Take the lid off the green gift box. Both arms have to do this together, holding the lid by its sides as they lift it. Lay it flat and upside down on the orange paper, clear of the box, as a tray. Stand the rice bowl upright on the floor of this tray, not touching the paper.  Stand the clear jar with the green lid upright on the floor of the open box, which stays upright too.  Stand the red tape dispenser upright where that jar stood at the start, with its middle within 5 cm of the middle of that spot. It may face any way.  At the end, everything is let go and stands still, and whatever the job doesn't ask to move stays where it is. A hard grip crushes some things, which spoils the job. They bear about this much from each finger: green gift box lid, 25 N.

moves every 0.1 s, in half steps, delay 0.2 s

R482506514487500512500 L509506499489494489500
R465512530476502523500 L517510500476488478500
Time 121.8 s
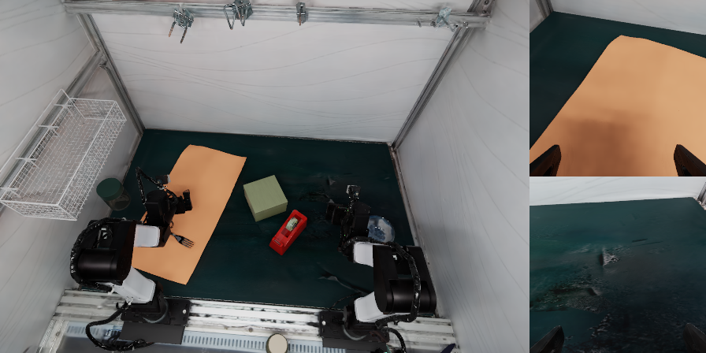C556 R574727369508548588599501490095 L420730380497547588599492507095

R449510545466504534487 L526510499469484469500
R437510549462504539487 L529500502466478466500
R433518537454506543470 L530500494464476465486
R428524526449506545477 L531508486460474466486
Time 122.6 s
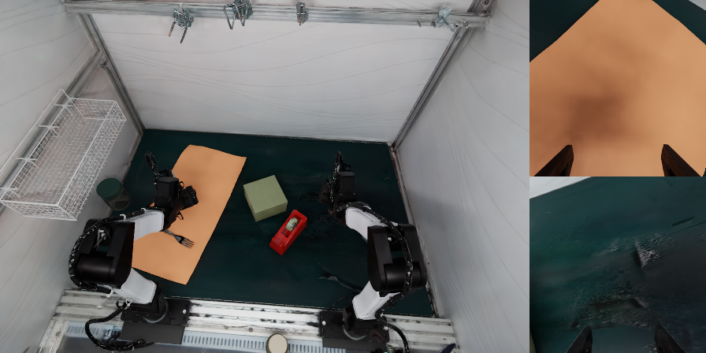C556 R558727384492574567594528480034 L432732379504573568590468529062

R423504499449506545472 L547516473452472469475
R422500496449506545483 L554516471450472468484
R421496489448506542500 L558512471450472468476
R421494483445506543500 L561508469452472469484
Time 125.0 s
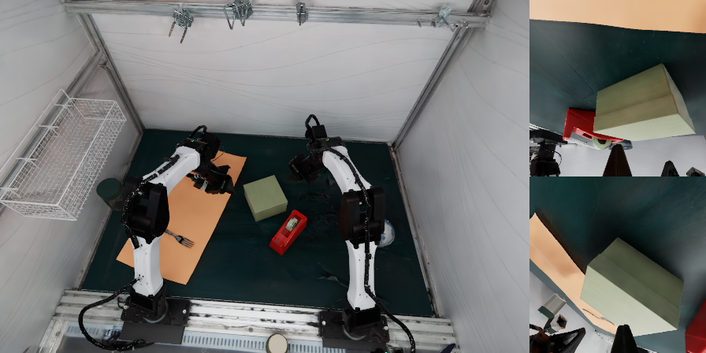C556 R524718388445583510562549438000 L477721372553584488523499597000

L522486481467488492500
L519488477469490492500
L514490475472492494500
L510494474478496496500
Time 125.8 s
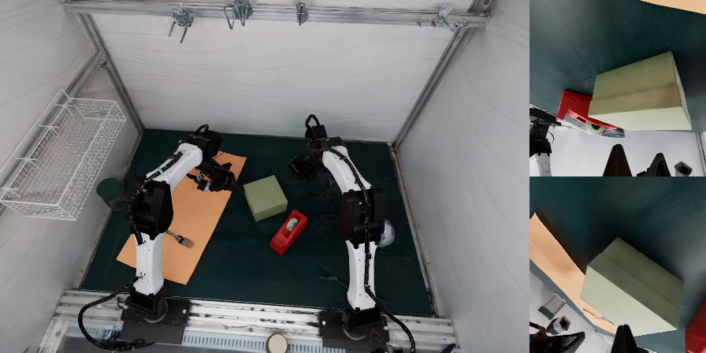C556 R524718388445583510562549438000 L480719373558580484518507598000

L504498478485498501500
L503498482489500500500
L500498487492500499500
L500500496
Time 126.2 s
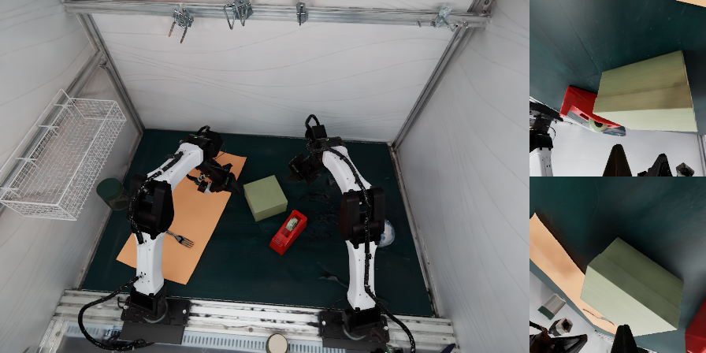C556 R524718388445583510562549438000 L481719370558579479518513598000

hold
hold
hold
hold
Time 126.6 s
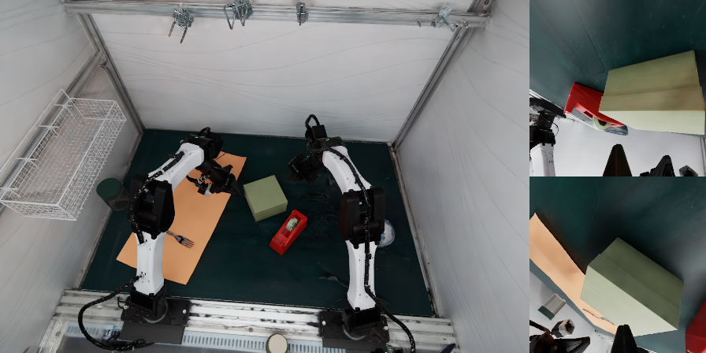C556 R524718388445583511562549438000 L481719370559578477518515597000

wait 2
R501518509503500499500 L510522508504500500500
R503534516504500500500 L517538511
R503536516 L519544512504500500500
R498544510 L518552503
R492544503 L515550501
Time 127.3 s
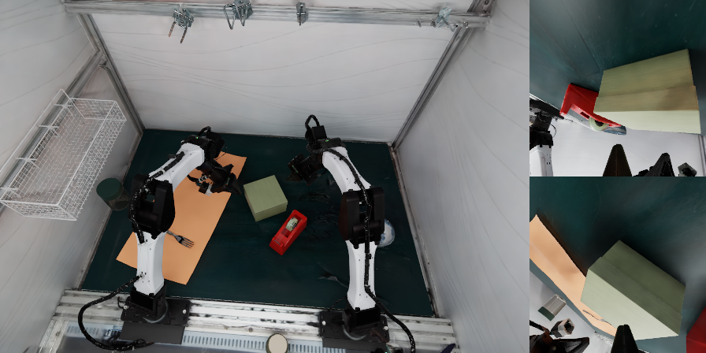C556 R524721389445582512562550439000 L482721371559578479518513598000

R491544501 L511544500
R495534502 L508538501
R492526503 L507532498
R489524500498502499500 L510528497499500502500
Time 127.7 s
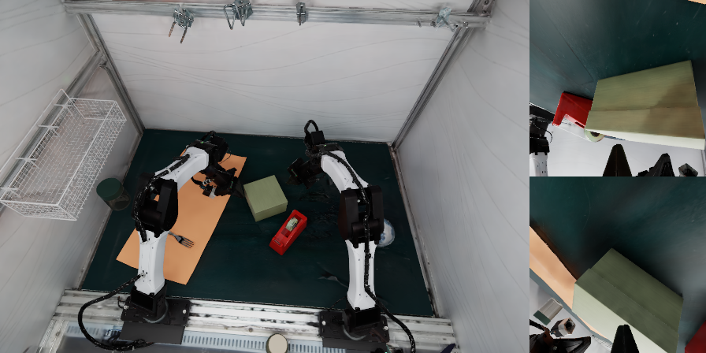C556 R524726389445582512562550439000 L484726372559578479518513598000

R489524496 L508528495
R487526495 L508530495497500503500
R488524493 L508528495
R489520494 L508526495
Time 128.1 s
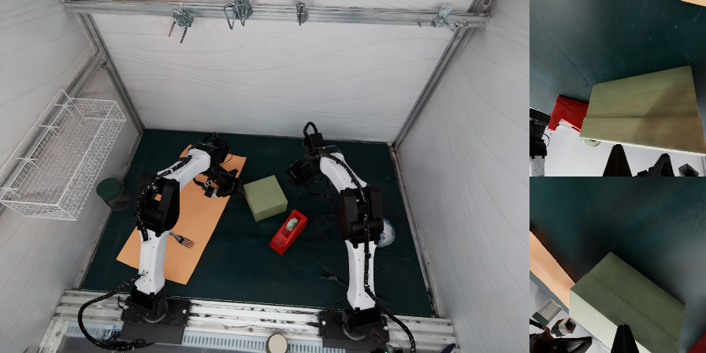C556 R523729388444582512562550440000 L485729372559578479518513598000

R491512496 L506520496
R492510499 L504514495
R496504500 L501514496
R496504500 L500512496
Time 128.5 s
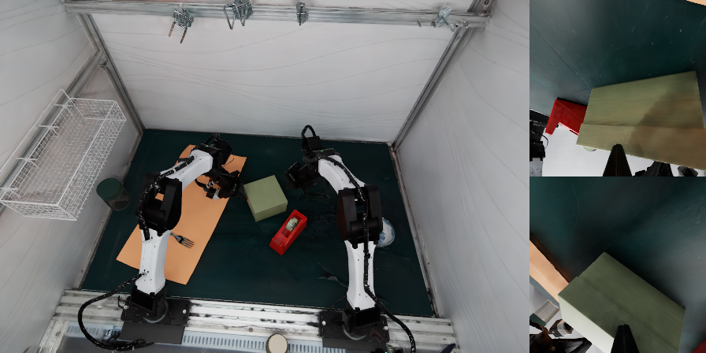C556 R522730388444582512562550440000 L486730372559578479518513598000

R496504499 L500512496
R496504499 L500512494
R496504499 L500510496
R498504499 L499506497
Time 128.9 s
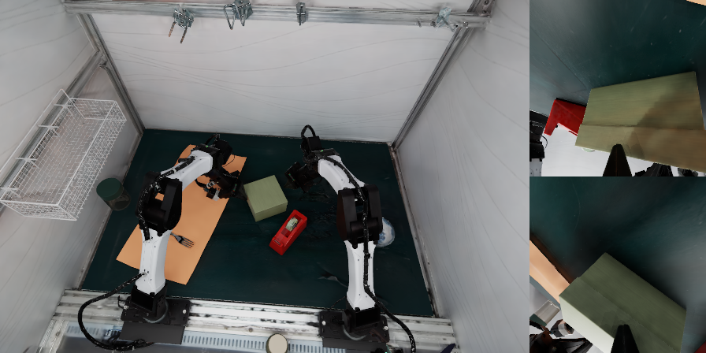C556 R522731388445582512561550439000 L486731372559578478518514597000

L498504499
L497502501
L497502501
hold
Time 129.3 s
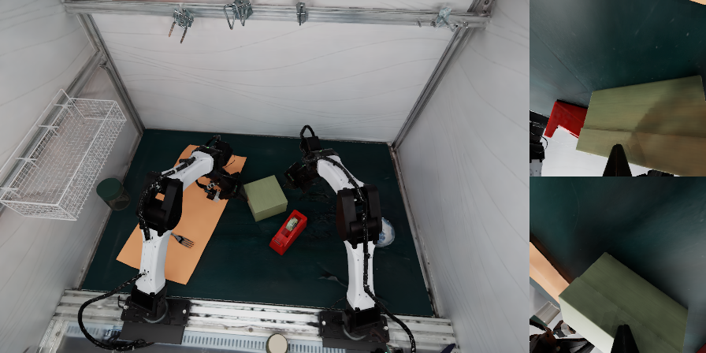C556 R522731388445583512561550439000 L486732371559578478518514597000

hold
R496504499 L501500503
R493504497 L507500505
R489504496 L509500504
R488502493 L513496505
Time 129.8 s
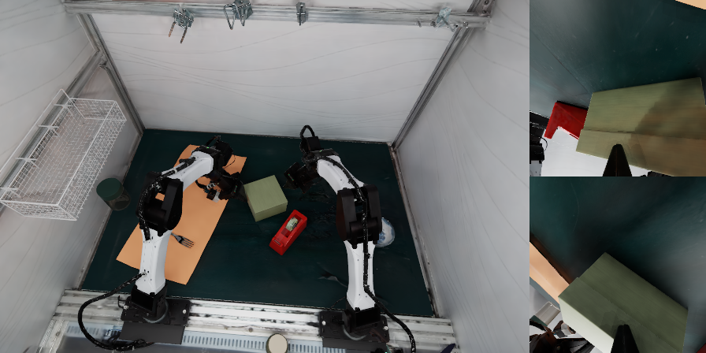C556 R522731388445583512561550438000 L486732371558578478517514597000

R489500494 L514490509
R493498497 L513486511
R496494499 L508486512
R496494499 L507486509
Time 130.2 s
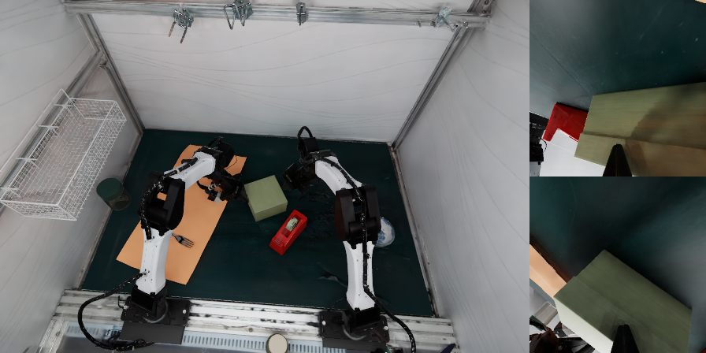C556 R520732387445583512561549438000 L487733371558579477517515597000

R496494499 L507486509
R496494499 L507488509
R496494499 L507488509
R496494499 L508488507
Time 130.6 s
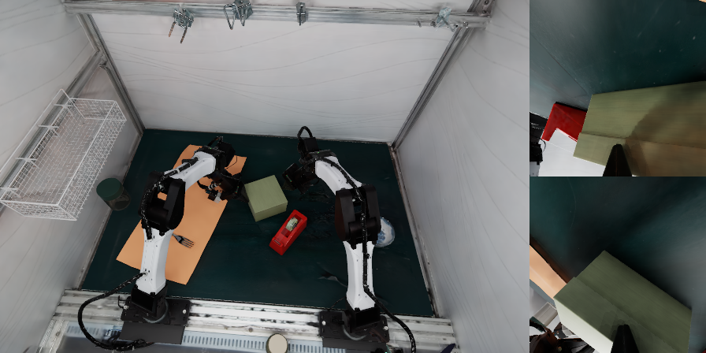C556 R520732387446583512561549438000 L487733371557579477517516597000

R495494496 L507490505
R495494496 L507492505
R495494496 L506494502
R495494496 L506494502
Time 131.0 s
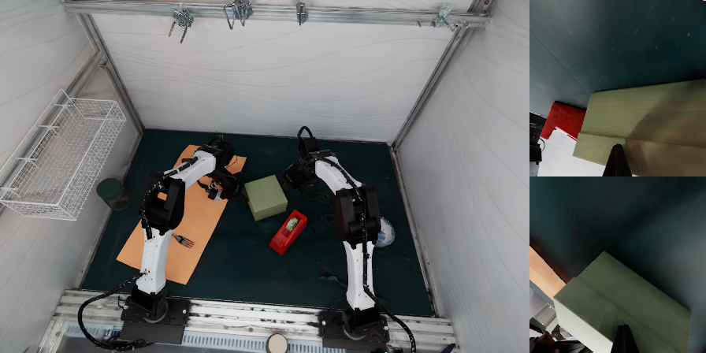C556 R520732387446583512561549438000 L487732372557579477517516597000

R495494496 L506496502
R495494496 L506496502
R495494496 L506496502
R497494497 L506496502
R497494497 L506496502
R497494497 L506496502
R497494497 L506496502
R497494497 L506496502
R497494497 L506496502
R497494497 L504496501
R497486497 L504486501
R498476495 L503478499
R498468495 L502470501
R496464499 L503464499
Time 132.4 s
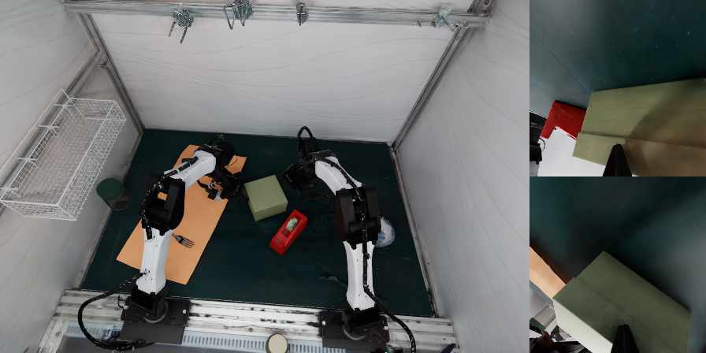C556 R521731387446584512561548438000 L487732372557579477517516597000

R494462504 L504464501
R492462510 L504466501
R489464511504498506500 L504472501
R489470511504498506500 L503476499
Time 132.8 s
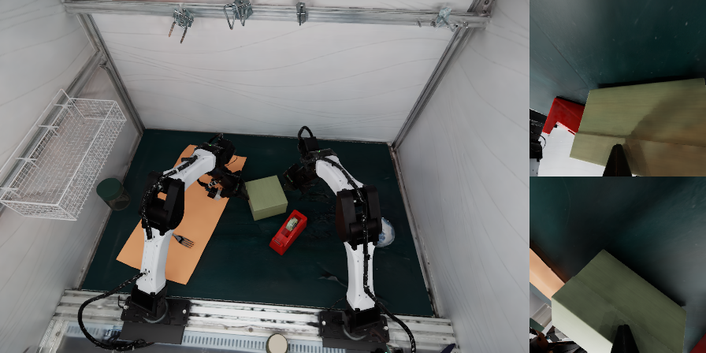C556 R521729386447584511562546437000 L488729372557579477517516597000

R490476509504498506500 L503480499
R490478509504498506500 L503482499
R488478508504498506500 L503482499
R490478509504498506500 L503482499
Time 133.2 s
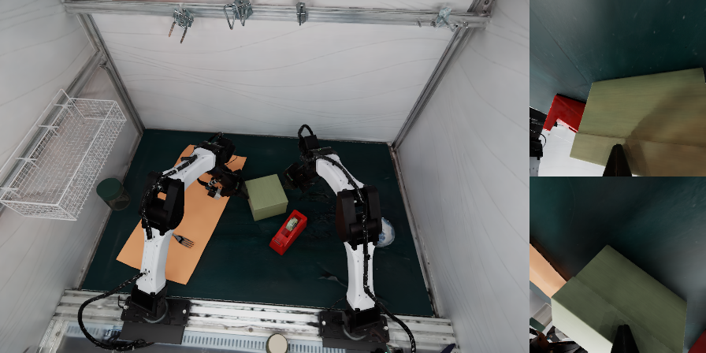C556 R521729386448585511562546437000 L488729372557579477517516597000

R490480509504498506500 L503482499
R492486505502498505500 L503484499
R491492501 L501486498
R492496499 L501486498
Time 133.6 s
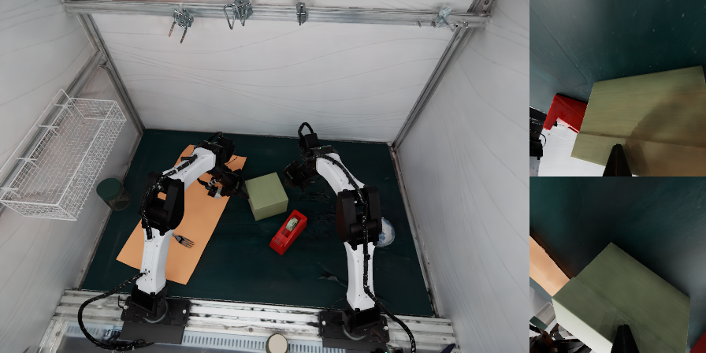C556 R521726387447584512562548438000 L488728372557579477517515597000

R494498498 L500490500
R495502496 L502496501
R496504494
R498504495
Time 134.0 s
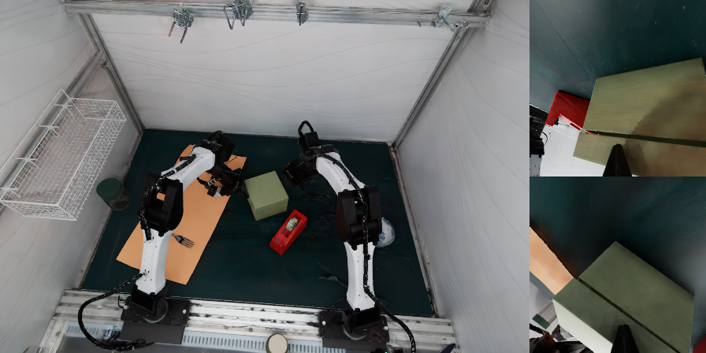C556 R520726388446583513561549438000 L488726372557579478517515597000

R497504497
R497504497
R497504497
R497504497
R497504497
R497504497
R497504497
R498502495 L501498503
R500500496 L502496501498500499500
R500494496 L500490500
R498488495 L500484500
R497480497 L500482500
R496472499 L500480500
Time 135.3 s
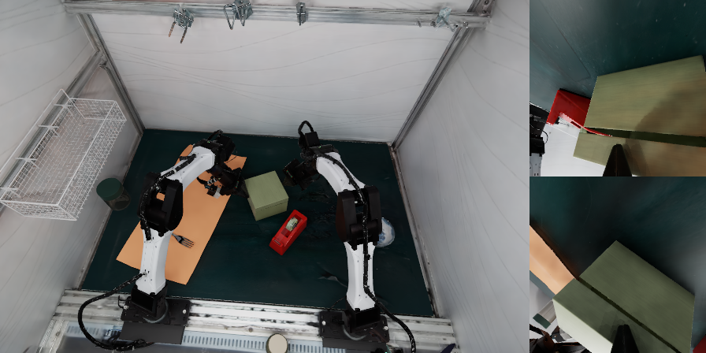C556 R521726388446583512561549438000 L488725372557579477517515597000

R496470500 L501480503
R496470500 L501482503501502498500
R496478500 L499488502
R496486499 L500496500
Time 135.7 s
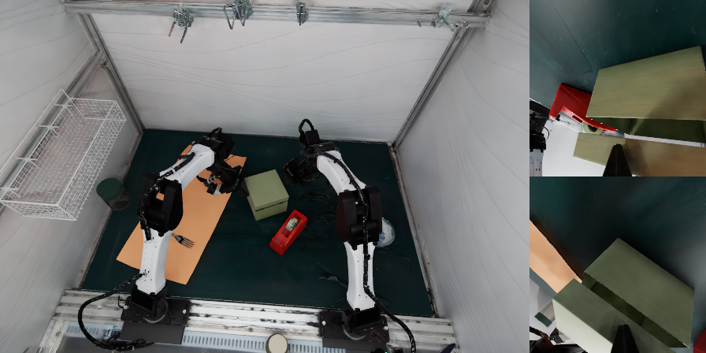C556 R521723388446583512561549438000 L488722372557579477517515597000

R494492498
R496494499
R496494499
R494494498
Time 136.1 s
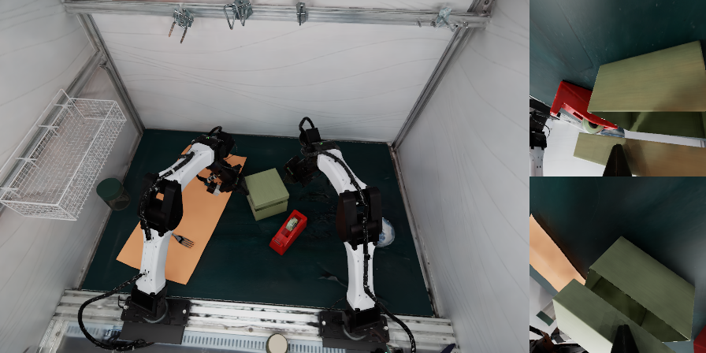C556 R521722388446583512561549438000 L488721372558578477518516597000

R496494499
R496494499
R496494499
R496494499
R496494499
R496494499
R496496499
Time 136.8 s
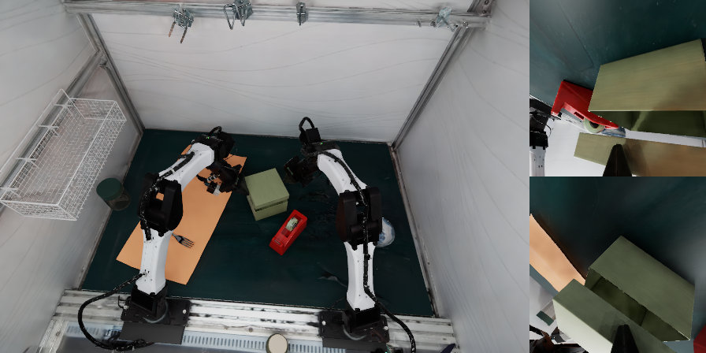C556 R521721388446583512561549438000 L488721372558578477518515597000

R496496499
R496496499
R498496499
R498496499
R498496499
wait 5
R496490499506494502500 L502496507507496503500
R493482495511488504500 L501490513513494505500
R495464492524476509500 L503472520528490504500
R496450488533468515500 L504454529543488505500
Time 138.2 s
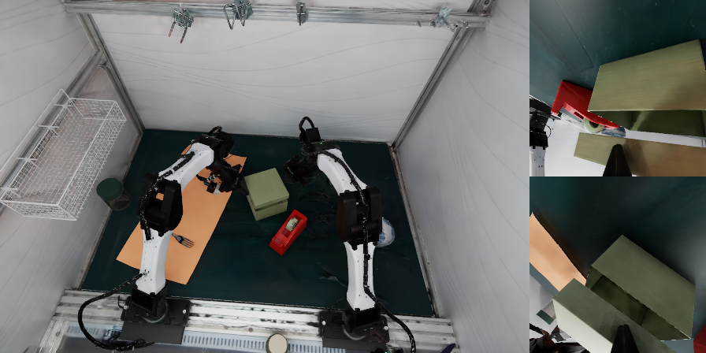C556 R521721388446583512562549439000 L488721372558578477518515597000

R499444485539464517500 L508436531552488503500
R504448491542462514500 L513428533556492498500
R506458496545464511500 L520432527558496494500
R506464500548466509500 L521440523554502493500
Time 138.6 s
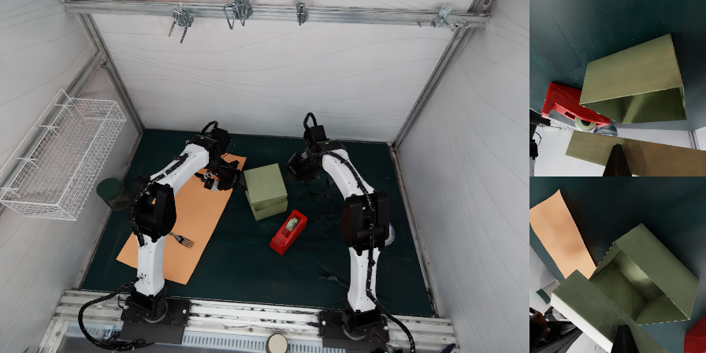C556 R521709385438576517567563461000 L486712376558581498512494599000

R507464505550468508500 L524444522555506491500
R507456511555470506500 L525444520557512490500
R506450519562472506500 L523450513557518490500
R503448525565472503500 L522452508557522491500
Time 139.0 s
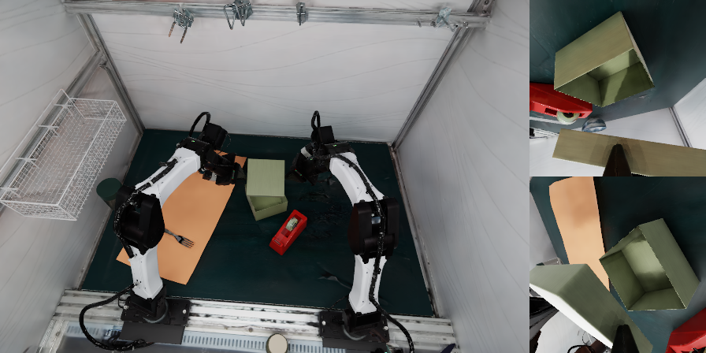C556 R521704381432571519569570484000 L487703380563576517512469594000

R502448529568474502500 L519458507555526491500
R499448532570476501500 L515464506555528491500
R494450532568478500500 L512468502553530490500
R492450531569478498500 L510468502553532490500
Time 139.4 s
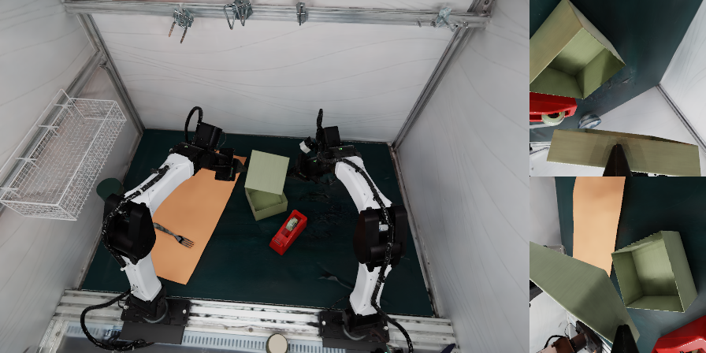C556 R521698380429566526569571510000 L487697383569566530518445582000

R491454535570478496500 L506468500553534490500
R487462534569480492500 L503468497554536493500
R485472535571482488500 L498472493553538494500
R482476536570484486500 L496476488555538495500
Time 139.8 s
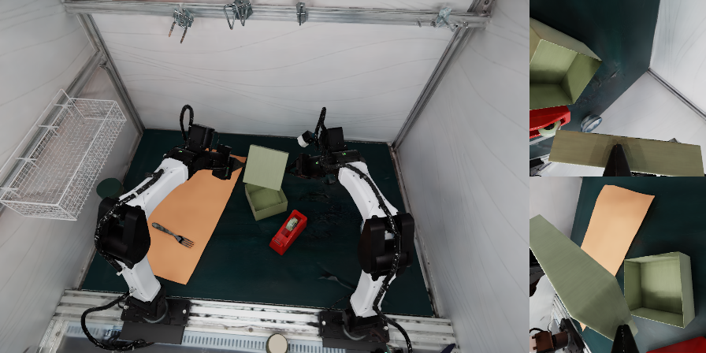C556 R520692380426559531567567533000 L486694386574557535524429566000

R482480542571488482500 L492482482555538497500
R482482547572490480500 L489486479554538499500
R481486551572494478500 L485488477555538502500
R483488558576498475500 L485494473554538503500
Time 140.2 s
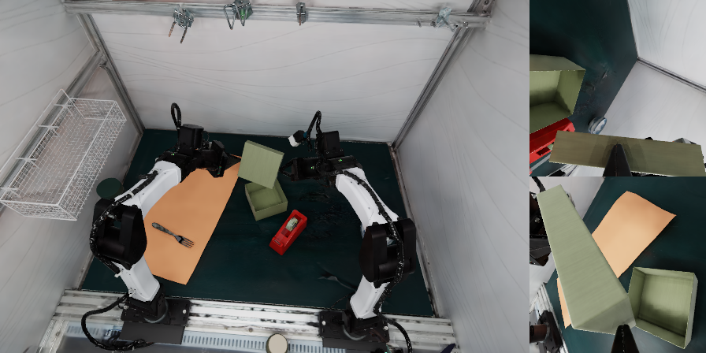C556 R513690377423554532562554557000 L481691389580547538530414542000

R484492565576502473500 L480502469553538507500
R487496574579506472500 L477510466552536509500
R487498580580510470500 L471516463551536511500
R487500585580512468500 L468524460551534513500
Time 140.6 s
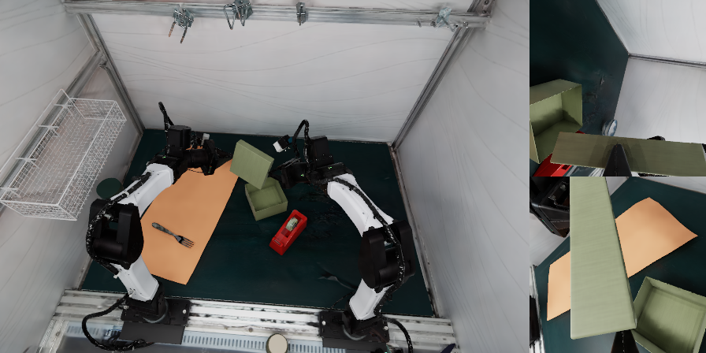C556 R504691374420552531553537576000 L475690392583538540536408514000

R486500589580514468500 L462532460549530516500
R484506592580516468500 L457538460549528518500
R482516594578516468500 L455542460548526520500
R481528595575518466500 L455544462547524522500
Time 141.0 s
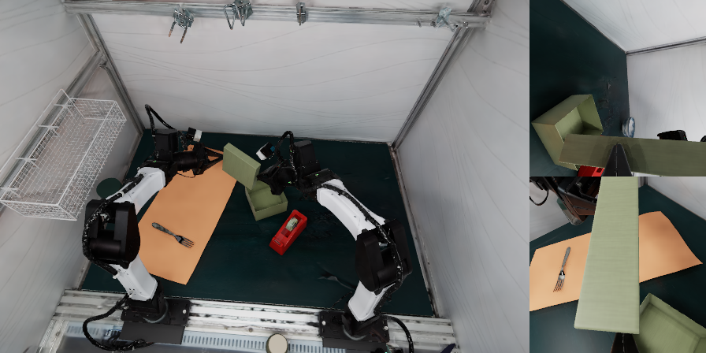C556 R493692371421551534544508590000 L465694391585533541543412482000

R480540597573518466500 L452548463547522524500
R482546600570520467500 L453550461546522526500
R483548601568522466500 L454554459545520528500
R483544601568522468500 L454560459542518531500
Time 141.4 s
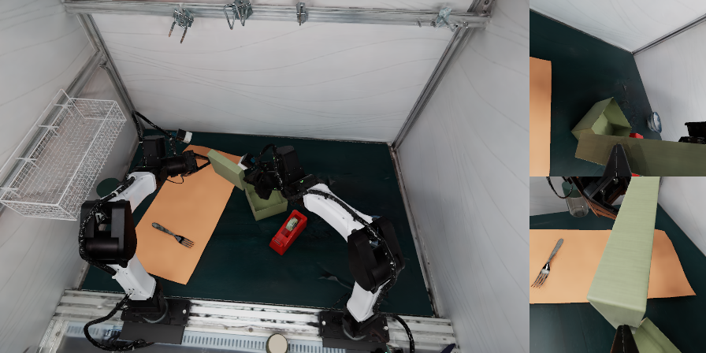C556 R484697371422551536533484593000 L455697391584532544550423460000

R485538601568522468500 L454564457539518532500
R486530604569522470500 L454564457537518533500
R487522608570522473500 L452570456533516536500
R487512613571522476500 L450580458528512538500
